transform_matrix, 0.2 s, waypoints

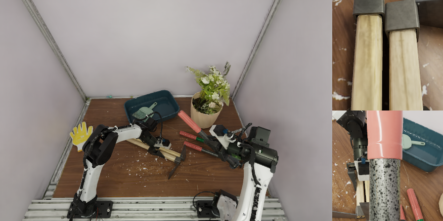R 201 -236 305, 58 71 -40, 80 -58 13, 22. L 284 -50 17, -31 -68 -67, -91 41 1, 52. Camera -127 -70 883, 65 1 -76, 0 -100 -1
right matrix: 0.140 0.802 0.580 0.201 0.402 -0.582 0.707 -0.236 0.905 0.134 -0.404 0.305; gripper: 0.022
left matrix: -0.271 -0.911 -0.312 0.284 -0.611 0.413 -0.675 -0.050 0.744 0.008 -0.668 0.017; gripper: 0.052

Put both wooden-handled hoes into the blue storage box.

right matrix: 0.139 0.802 0.580 0.201 0.402 -0.581 0.708 -0.236 0.905 0.134 -0.403 0.305; gripper: 0.000
left matrix: -0.285 -0.908 -0.308 0.284 -0.602 0.420 -0.680 -0.051 0.746 -0.008 -0.666 0.024; gripper: 0.012
